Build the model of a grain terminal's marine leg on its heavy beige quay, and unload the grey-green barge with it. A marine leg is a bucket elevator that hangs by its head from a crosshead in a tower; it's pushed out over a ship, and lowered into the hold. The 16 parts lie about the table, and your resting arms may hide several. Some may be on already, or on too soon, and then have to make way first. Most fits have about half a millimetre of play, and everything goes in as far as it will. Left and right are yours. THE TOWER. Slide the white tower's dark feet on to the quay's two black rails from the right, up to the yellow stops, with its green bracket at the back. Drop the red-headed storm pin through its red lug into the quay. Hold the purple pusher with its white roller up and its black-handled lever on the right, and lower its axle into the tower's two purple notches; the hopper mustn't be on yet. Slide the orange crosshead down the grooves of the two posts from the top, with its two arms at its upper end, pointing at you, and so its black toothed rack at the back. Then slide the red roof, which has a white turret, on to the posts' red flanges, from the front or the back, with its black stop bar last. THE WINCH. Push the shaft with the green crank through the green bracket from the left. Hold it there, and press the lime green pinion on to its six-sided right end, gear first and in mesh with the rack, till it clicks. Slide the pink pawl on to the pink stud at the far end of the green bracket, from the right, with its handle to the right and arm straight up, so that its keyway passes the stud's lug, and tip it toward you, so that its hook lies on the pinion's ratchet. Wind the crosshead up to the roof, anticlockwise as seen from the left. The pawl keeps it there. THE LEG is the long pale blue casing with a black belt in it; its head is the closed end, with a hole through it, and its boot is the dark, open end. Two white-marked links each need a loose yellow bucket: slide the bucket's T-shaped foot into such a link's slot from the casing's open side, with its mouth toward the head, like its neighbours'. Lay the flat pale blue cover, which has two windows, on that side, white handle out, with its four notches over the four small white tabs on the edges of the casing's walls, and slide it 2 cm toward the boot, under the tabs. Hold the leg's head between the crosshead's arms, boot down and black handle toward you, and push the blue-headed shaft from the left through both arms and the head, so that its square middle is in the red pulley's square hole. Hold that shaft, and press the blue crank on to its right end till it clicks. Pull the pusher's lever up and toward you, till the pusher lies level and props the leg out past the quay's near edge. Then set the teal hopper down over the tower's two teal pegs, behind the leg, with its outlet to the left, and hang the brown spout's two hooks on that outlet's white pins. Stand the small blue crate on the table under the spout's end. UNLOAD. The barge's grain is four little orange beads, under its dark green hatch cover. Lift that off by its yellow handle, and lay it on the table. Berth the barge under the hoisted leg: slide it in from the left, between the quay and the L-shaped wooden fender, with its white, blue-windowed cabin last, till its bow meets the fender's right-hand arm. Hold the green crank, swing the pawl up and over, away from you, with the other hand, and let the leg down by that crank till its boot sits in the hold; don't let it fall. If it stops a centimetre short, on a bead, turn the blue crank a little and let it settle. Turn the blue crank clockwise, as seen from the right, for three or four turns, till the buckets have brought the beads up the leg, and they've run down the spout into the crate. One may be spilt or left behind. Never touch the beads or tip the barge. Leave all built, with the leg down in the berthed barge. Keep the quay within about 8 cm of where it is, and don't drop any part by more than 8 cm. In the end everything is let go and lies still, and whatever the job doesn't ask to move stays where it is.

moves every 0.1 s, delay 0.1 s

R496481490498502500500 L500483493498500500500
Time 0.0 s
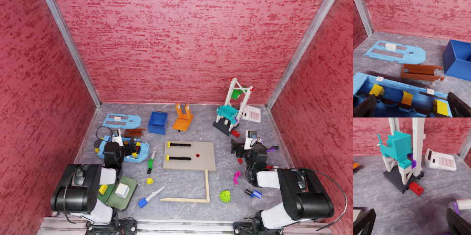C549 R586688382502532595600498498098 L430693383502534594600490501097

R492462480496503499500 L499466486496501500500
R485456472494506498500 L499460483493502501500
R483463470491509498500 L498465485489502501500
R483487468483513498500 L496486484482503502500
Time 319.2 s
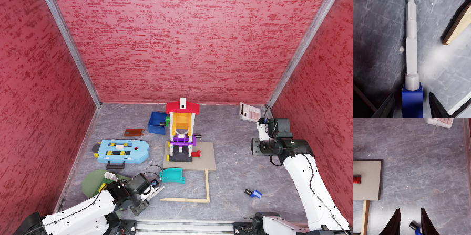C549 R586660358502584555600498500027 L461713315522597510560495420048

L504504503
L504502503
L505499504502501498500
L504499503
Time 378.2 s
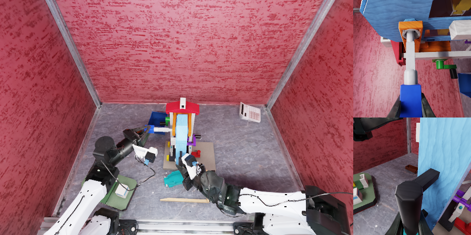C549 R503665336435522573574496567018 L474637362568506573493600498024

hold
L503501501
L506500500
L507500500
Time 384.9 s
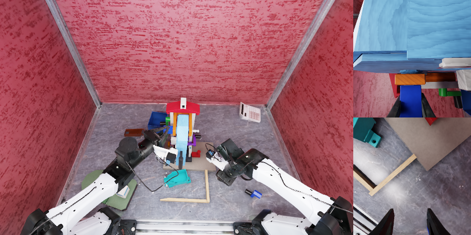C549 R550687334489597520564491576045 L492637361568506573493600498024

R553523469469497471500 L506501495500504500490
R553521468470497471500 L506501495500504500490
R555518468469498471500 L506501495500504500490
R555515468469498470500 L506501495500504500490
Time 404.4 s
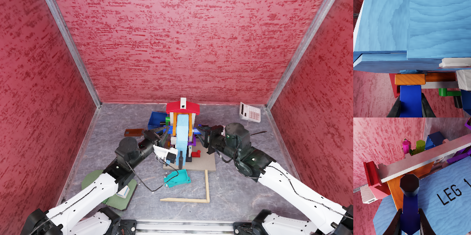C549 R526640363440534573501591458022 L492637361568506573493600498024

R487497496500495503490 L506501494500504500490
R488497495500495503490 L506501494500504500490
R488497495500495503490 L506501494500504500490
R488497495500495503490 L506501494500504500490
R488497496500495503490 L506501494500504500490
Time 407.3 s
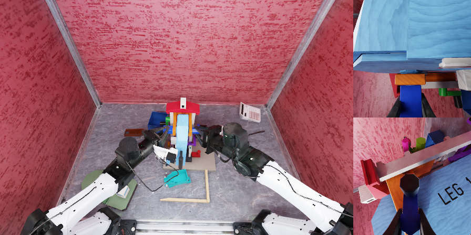C549 R525640364440534572501591458022 L492637361568506573493600498024

R477489484501487505490 L512502489499508500490
R477489485501487506490 L512502489499508500490
R478489484501487506490 L512502489499508500490
R478489484501487505490 L512502489499508500490
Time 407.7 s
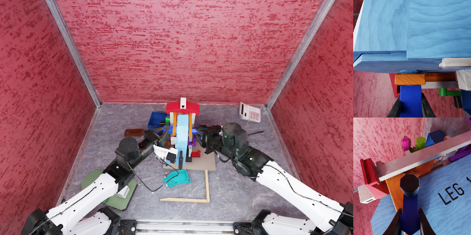C549 R525640364440534572501591458022 L492637361568506573493600498024

R478489485501487505490 L512502489499508500490
R478489484501487505490 L512502489499508500490
R478489484501487505490 L512502489499508500490
R478489485501487505490 L512502489499508500490
R482491487501489505490 L512502489499508500490
R486492489501491504490 L512502489499508500490
R490494491501493503490 L509502492499507500490
R494496494501494503490 L507501494500505500490
R497497495500496502490 L505501496500503500490
R499498497500497502490 L503500497
R501499498500498501490 L502500498500501500490
R504499499 L502500498
R506501500500500500490 L502500498
R507501501500501500490 L502500498
R508502501 L502500498
R508501501 L502500498
R507502501 L502500498
R507501501 L502500498
R507501501 L502500498
R507501501 L502500498
R507501501 L502500498
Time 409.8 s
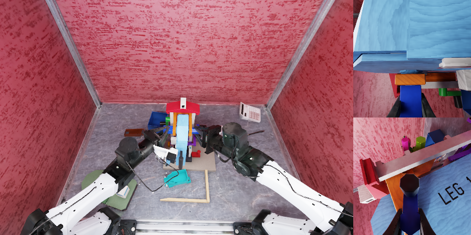C549 R525640364440534572501591458022 L492637361568506573493600498024

R507502501 L502500498
R506502501 L502500498
R506501500 L502500498
R506501500 L501500498
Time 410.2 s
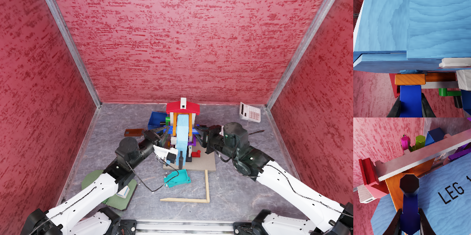C549 R525640363438534571500590457022 L493637361568506573493600499024

R506501501 L502500498
R503501500500501499516 L501500499500501500518
R500500500500499500516 L500500500500500500518
R500500500500500500514 L500499500500500500516
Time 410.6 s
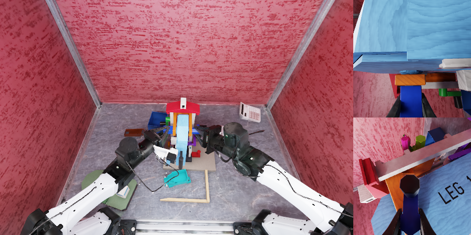C549 R525639364438533571500591458029 L494637360569506572493600499032

R496502498 L492499506500495500500
R504499486 L479499499500493500500
R514495476 L469499489500493500500
R522494470497498498500 L463506481496493500500
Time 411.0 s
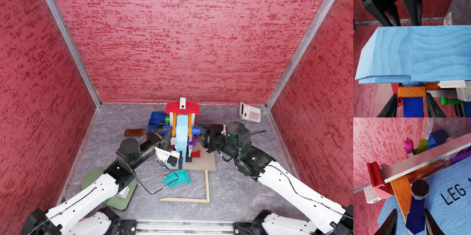C549 R527638363439532572499591459036 L495636357573505568493600500040

R526495471495498498500 L463515479492493500500
R526512486486497497500 L470534486482492500500
R525528499477496496500 L478553492472491501500
R522537508470495496500 L482564497466491501500
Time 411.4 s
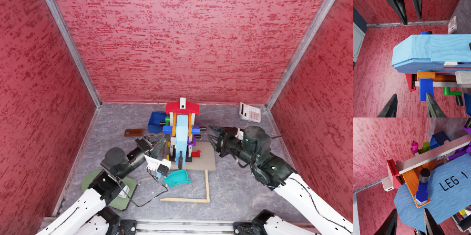C549 R538633357440531573496590458036 L488633347574502567498600500040

R517536508468493498500 L483565498464491500500
R509538508467491500500 L483565499464490499500
R503541507467491501500 L483562498465490498500
R495544509468491502506 L483559499466490498527
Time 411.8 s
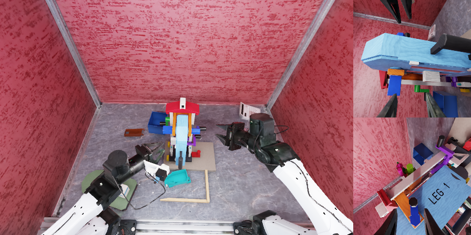C549 R547642365441550563495576435036 L487645345574520564499596472040

R490545510469492503506 L484557498468491498527
R489534506476493503500 L485547499474491499514
R489532508477494503500 L485546499475492499500
R489531510477495503500 L484545499475491499500
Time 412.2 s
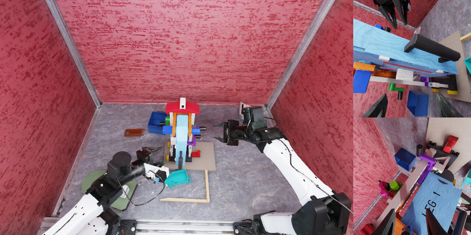C549 R547656372437563545497556417042 L487655343575532557502586449067

R490528511479496503500 L484542500477491500500
R490535511477497502500 L484544499476491500500
R490537511475497502500 L484546498475492499500
R490531510477497502500 L483545499477492500500
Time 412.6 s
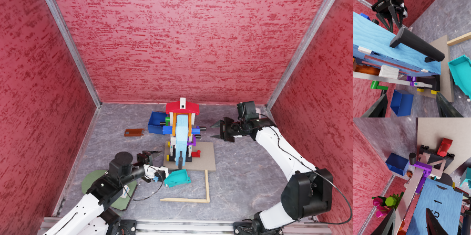C549 R546663378435568534497543410042 L486661342576539552504577437067

R490534511475498503500 L484545497476492500500
R491537509473498503500 L485544496475492500500
R491533506475498503500 L485540497477492500500
R491537506473498503500 L485543496476492500500
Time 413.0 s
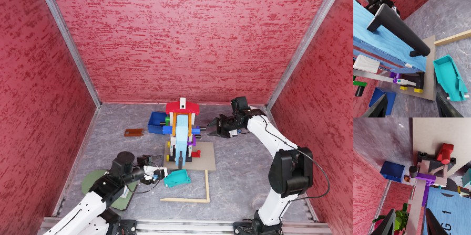C549 R545674387433571520497524403042 L485670341577547543507562422067

R490539505471498503500 L485544494475493500500
R490533504474498502500 L485541494478493500500
R492525495479498501500 L485542493476493499500
R494515484484498501500 L485545491474493499500
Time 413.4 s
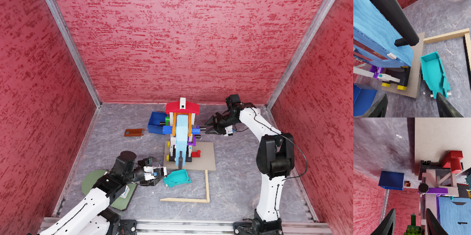C549 R544684395431572508497508400042 L484679340578553534508545411067

R495506482488498501500 L486545491473493499500
R494505485490498501500 L487542491475494499500
R495505487490498501500 L488536492478494499500
R495505487491498501500 L488525495485494499500
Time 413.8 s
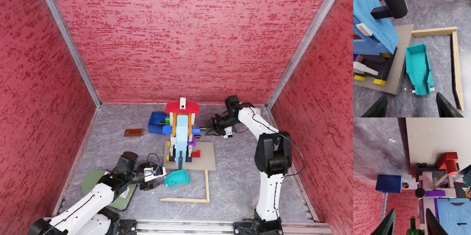C549 R543685394431572505497503400042 L483690338578558521510522403067

R495506489492498500500 L489521496488494499500
R496509490492499500500 L488520496489494500500
R498508493494499499500 L488523497488494501500
R498504496 L487523496488494502500
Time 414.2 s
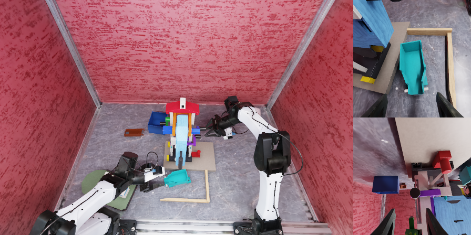C549 R543686392430571500497497400042 L483694337580558516511512401067

R498500498 L488522496489494502500
R498498500 L488522496489494501500
L487522496489494501500
L487519496491494502500
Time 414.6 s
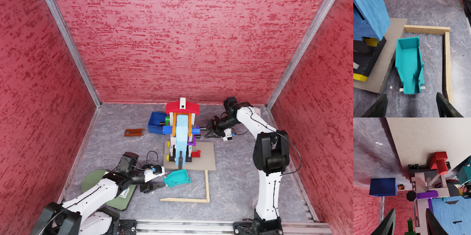C549 R542687391430572497498495400042 L483697336581558511511504401067

L488515497494495503500
L489513497495495503500
L488513498495495503500
L488513498495495503500
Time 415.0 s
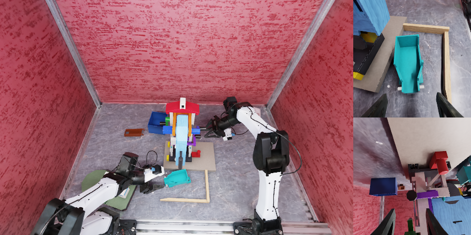C549 R542687391430572498498495400042 L483698336581557510511502401067

L488513498495495504500
L490512497496496504500
L493510497497497503500
L494508498498497503500
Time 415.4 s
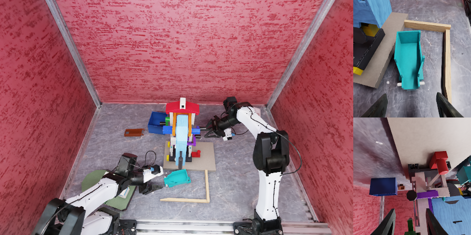C549 R542687391430572498498495400042 L481700336581558510513499401067

L496504500499498502500
L498501501
hold
hold
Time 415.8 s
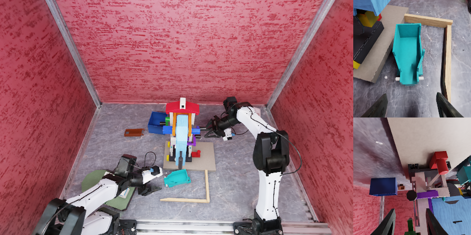C549 R542687391430572497498495400042 L480702335579560511515497401067

L500498501
L501498501
hold
hold
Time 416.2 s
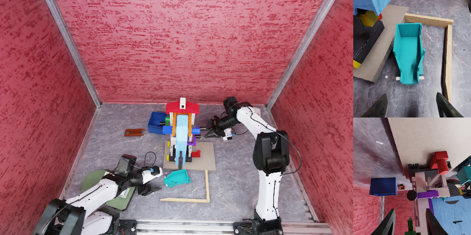C549 R542687391430572498498495400042 L480702335579560511516498401067

hold
R492507499
R485514499498500500500
R479521497
R477527495496501500500
R484528496495502500500
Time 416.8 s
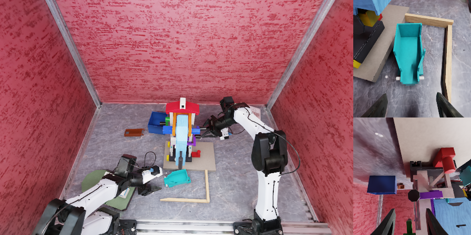C549 R538688391430571498500498400042 L480702335579560511516497401067

R491523499495503500500
R497517501496503499500
R499513499496503499500
R501513497495503499500
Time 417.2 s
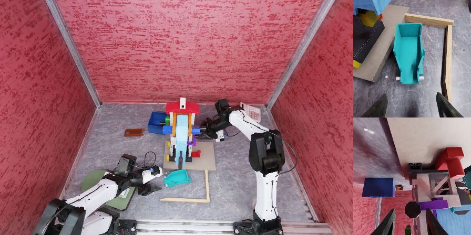C549 R534691391429571498501498400042 L480702335579560511516497401067

R502513496495502499500
R502512495495502499500
R502512495495502499500
R502511496495502499500
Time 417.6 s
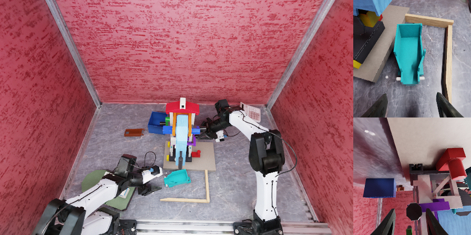C549 R534692392430571499500498400042 L480702335579560511516498401067

R501507498497501499500
R501504500498500500460
R501501500499500500460
R500499500500500500480
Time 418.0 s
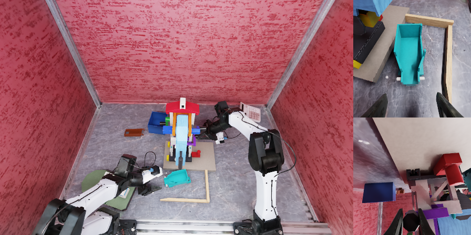C549 R534694390430571497498494400019 L480702335579560511516498401067

R499499499500500500483
R500500499500500500483
R500500500500500500483
R501496500508500500490
R500493500517500499490
R501489499524500499490
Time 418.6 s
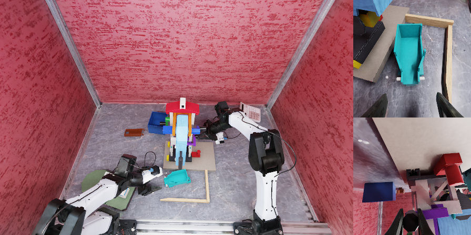C549 R534694390429570499498496400019 L480702335579560511516498401067

R500486500529500497490
R499486500530500496490
R499486499530500496490
R499486499530500496490
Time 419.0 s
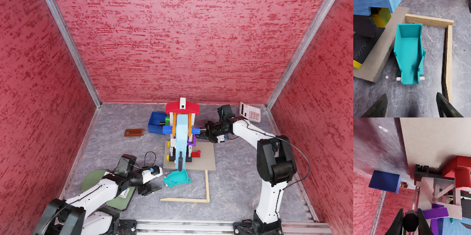C549 R534691390429569518497522403019 L480702335579560511516498401067

R499486498530500497490
R499487497530500497490
R499487497530500497490
R499487496530500497490
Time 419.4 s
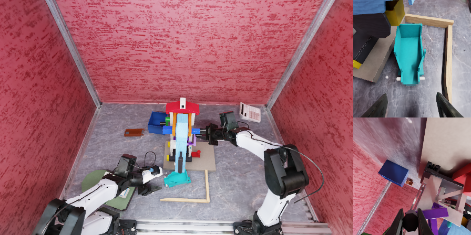C549 R534687389431562537497549413019 L480702335579560511516498401067

R499487495531500497490
R499488494531500497490
R499489493530500497490
R499489492530500497490
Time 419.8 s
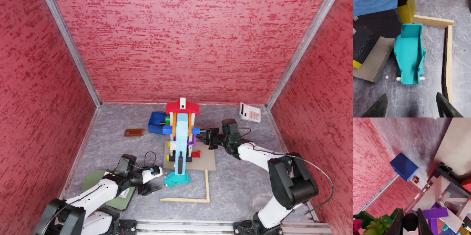C549 R534684387432550553497571430019 L480702335579560511516498401067

R499490492531500496490
R499490491531500496490
R499491490532500496490
R499492490531500496490
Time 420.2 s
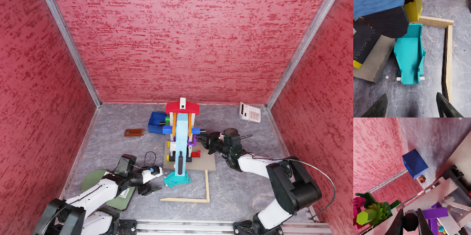C549 R534681384433534566498588452019 L480702335579560511516498401067

R499492490530500496490
R500494494522500497490
R499494494519500497490
R499495494518500497490
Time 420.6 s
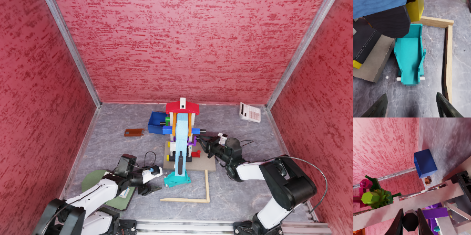C549 R534680381433519572499597474019 L480702335579560511516498401067

R499495493520501497490
R499495493521501497490
R500496494516501497490
R500496496510501498490
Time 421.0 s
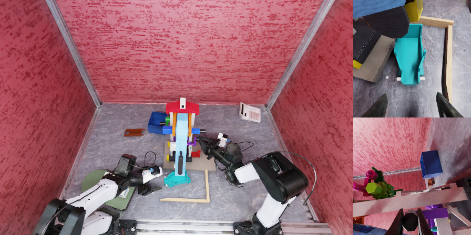C549 R534679379433508574500599490018 L480702335579560511516498401067

R500497497506501498490
R500498498504501499490
R501498498503501499490
R501498498503501499490
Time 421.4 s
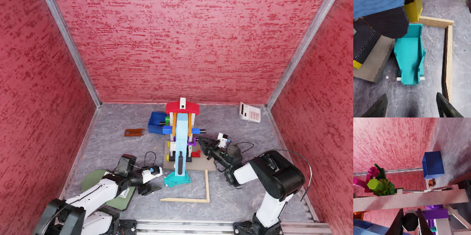C549 R534679379433505574501600494018 L480702335579560511516498401067

R501498499
R501498499
R501498499
R501498499
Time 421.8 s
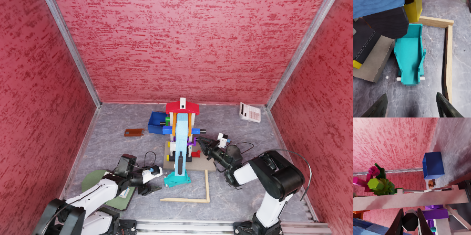C549 R533679379434505575502600495018 L480702335579560511516498401067

R500498499
R500498499
R500498499 L506505502
R501498499 L512510504
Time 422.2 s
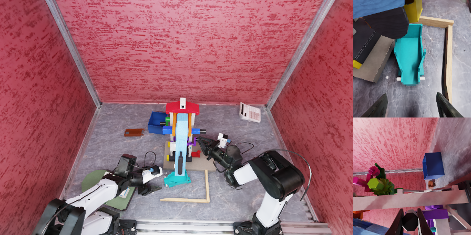C549 R533679379434505575502600496018 L480702336579560512516498401067

R500498499 L514513505500498500500
R500498499 L512514506
R500498499 L508512506501496501500
R500498499 L506513504500497501500
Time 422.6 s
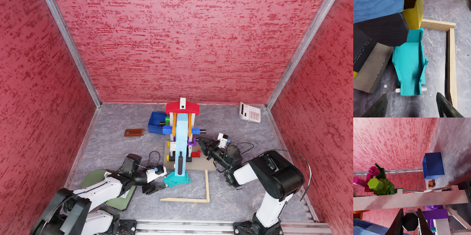C549 R533679379434505575502600496018 L484703337580559511515498401067

R500498499 L504514501499497502500
R500498499 L504515500499498502500
R500498499 L502514498499498502500
R500498499 L501514498499498502500
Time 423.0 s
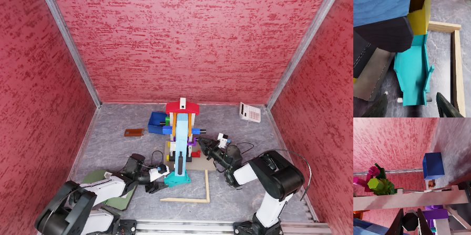C549 R533679379434505575502600496018 L488705339580559512515499401067

R500498499 L501514498498498502500
R501498499 L499513497498498502500
R500498499 L498512496498498502500
R500498499 L497510496499498502500
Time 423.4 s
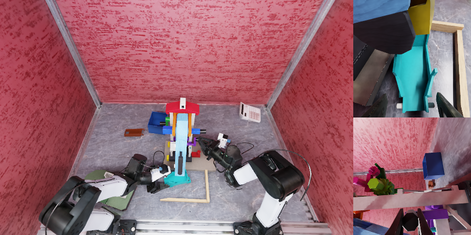C549 R533679379434505575502600496018 L489706339580559512516499401067

R500498499 L496510495498499502500
L495511494498499503500
R500498499 L495511494498499503500
L496510495498499502500
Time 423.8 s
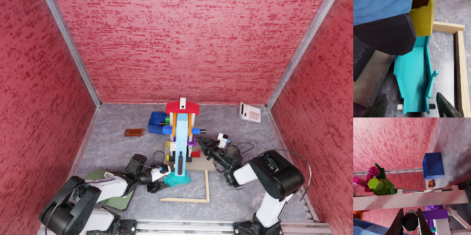C549 R533679379434505575502600496018 L489706339580559513517500401067

L497507497
R500498499 L499503499
R501498499
R500498499
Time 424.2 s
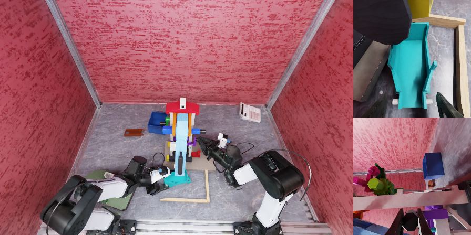C549 R533679379434505575502600496018 L488708338579560513517498402067

R501498499
R500498499
R500498499 L500500500500500500460
R501498499 L500500499500500500460
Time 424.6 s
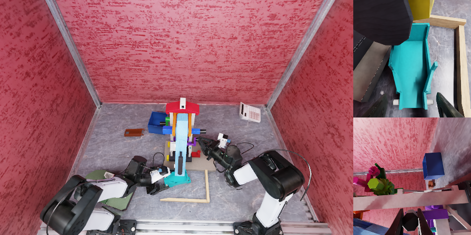C549 R533679379434505575502600496018 L488708338579560513517499402058

R500498499 L500500499500500500460
L500500499500500500460
R500498499 L500500500500500500460
R500498499
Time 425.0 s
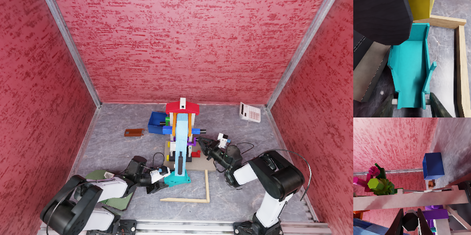C549 R533679379434505575503600496018 L488708338579560513517499402049

hold
R500498499
R500498499
R500498499
R501498499
R500498499
hold
R501500500500499500516 L498498499
R501501500499500500516 L496497498
R500501500499500500514 L488497496
R499497502 L481497496
R513495503 L476498496
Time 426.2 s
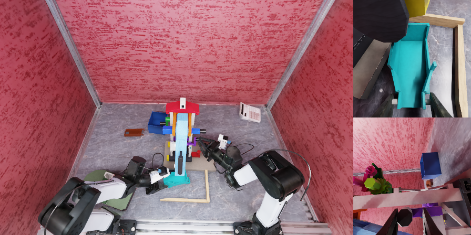C549 R534681378435507575503600494033 L486708338578560514518499402049

R527495502 L475498493
R535493499501498497500 L479498492499504499490
R536491496500497492500 L482498493499505499490
R528487491499494485500 L485498495499505499490
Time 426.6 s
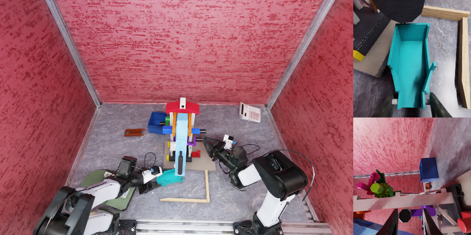C549 R543681378437509577505600493033 L478708338577561517521500402049

R520481488500491480500 L485497499499505499490
R518484486499490476500 L485496502499504499490
R519490488497491474500 L485496504499504499490
R520494488495491473500 L485485506499503499490
